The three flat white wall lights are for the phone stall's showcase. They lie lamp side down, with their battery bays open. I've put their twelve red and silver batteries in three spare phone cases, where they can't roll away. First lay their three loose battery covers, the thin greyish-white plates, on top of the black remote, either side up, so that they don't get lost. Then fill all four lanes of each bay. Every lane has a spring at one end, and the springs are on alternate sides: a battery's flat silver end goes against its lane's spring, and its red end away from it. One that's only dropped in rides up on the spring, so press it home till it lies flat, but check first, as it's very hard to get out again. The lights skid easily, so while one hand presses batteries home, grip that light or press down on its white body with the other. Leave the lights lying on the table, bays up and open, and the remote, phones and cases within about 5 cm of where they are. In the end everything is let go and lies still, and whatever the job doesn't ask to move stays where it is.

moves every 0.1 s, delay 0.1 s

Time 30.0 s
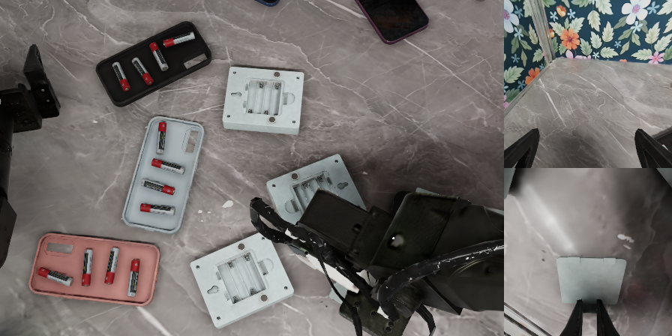C569 R526682276502600501555498584013 L417654349487520597599506512096

R496482503506500511490
R505464503505498510504
R511447504504496506500
R524452505501494501500
R536462507499493498490
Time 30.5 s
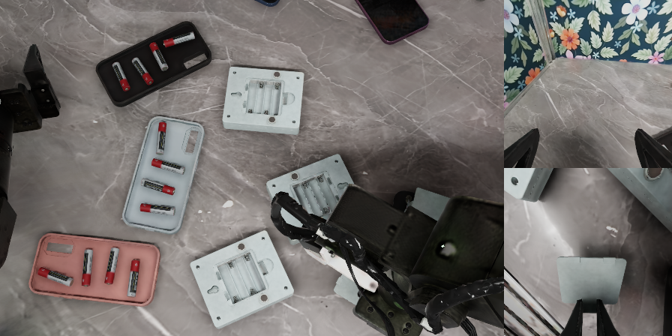C569 R527672277493600507554498584013 L417654349487520597599506512096

R544474506498492496490
R548483505497490496504
R546489505497489497500
R547495505497489497500
R533498499496489498490
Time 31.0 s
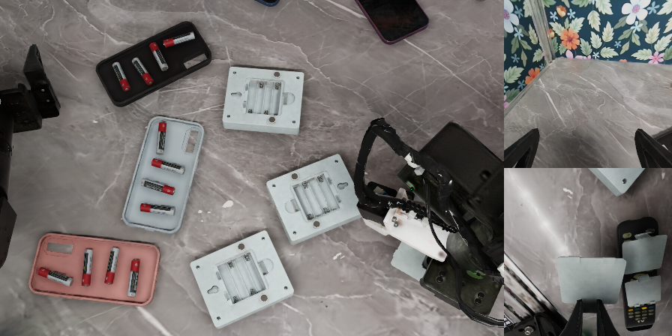C569 R543664283495600507552496585013 L417654349487520597599506512096

R532499499496488499490
R534498502497488499504
R542499505497489500500
R530498501498490500500
R529500500498488500490
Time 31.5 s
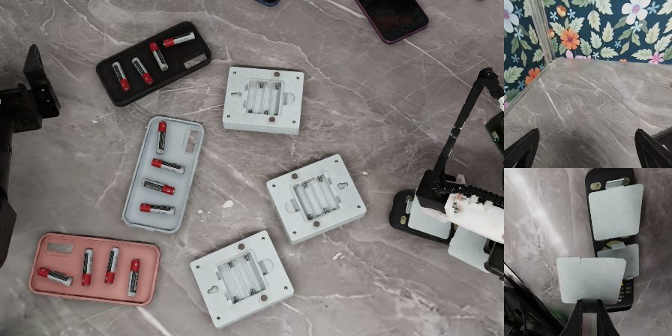C569 R559665286498600505549496587013 L417654349487520597599506512096

R530500501498487500490
R538501504497489500504
R526500501498490500500
R518508500498488500500
R513512501498488501490
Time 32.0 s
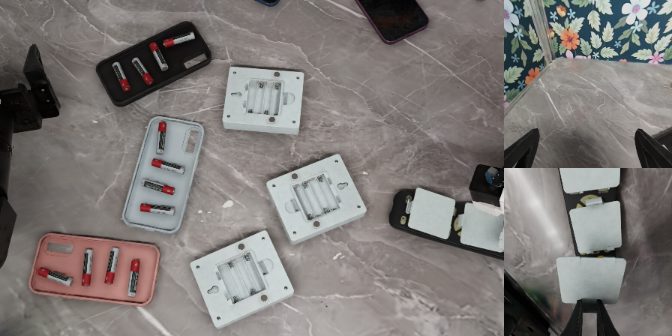C569 R572666288499600504544497590013 L417654349487520597599506512096

R514516502498491500490
R513515503499493501504
R507508503501494501500
R505507503501495501500
R503507502501495501490
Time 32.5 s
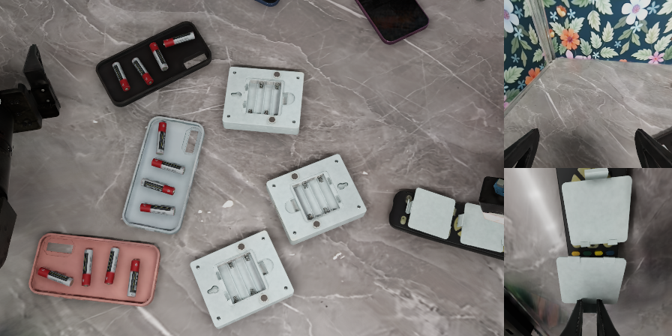C569 R576671288500600501537499593013 L417654349487520597599506512096

R503509500500496500490
R503509499499497500504
R503508500
R504508500500498500490
R504507500
